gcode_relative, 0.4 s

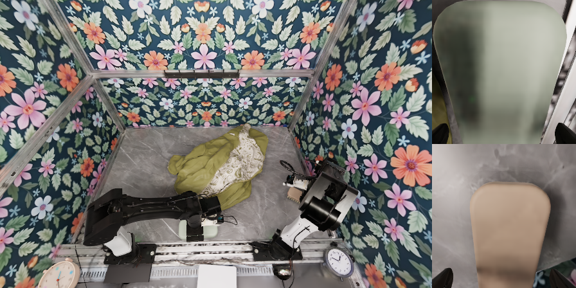R 215 -487 41, -2 1 -100, 84 -54 -2, 89. L 91 36 41, -1 2 -100, -100 -6 1, 92. Camera -121 -42 857, 64 -2 -77, -2 -100 0

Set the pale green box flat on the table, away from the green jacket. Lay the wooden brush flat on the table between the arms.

T1 G91 G1 X0.2 Y0.2 Z-9.1 A0.0 B0.0 C0.0 S88.2
T2 G91 G1 X0.2 Y0.3 Z-10.9
